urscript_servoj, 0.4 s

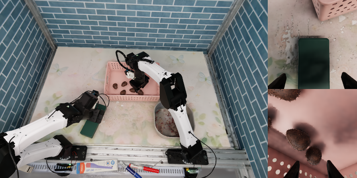R joints 34 138 122 -79 0 -12, 372 -58 48, -8 -6 -100, 71 -71 -1, 46. L joints -37 59 30 -35 -9 -18, 201 184 67, 44 -14 -89, -30 -95 0, 92. Camera -143 -18 877, 53 -1 -85, 3 -100 2
servoj([0.5870, 2.4085, 2.1262, -1.3823, 0.0078, -0.2009]) # right
rq_move(128) # right
servoj([-0.6481, 1.0320, 0.5234, -0.6114, -0.1532, -0.3081]) # left
rq_move(0) # left

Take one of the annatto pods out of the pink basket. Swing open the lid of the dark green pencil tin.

servoj([0.5909, 2.4170, 2.0703, -1.3404, 0.0231, -0.1865]) # right
rq_move(127) # right
servoj([-0.6493, 1.0818, 0.4272, -0.4699, -0.1461, -0.2924]) # left
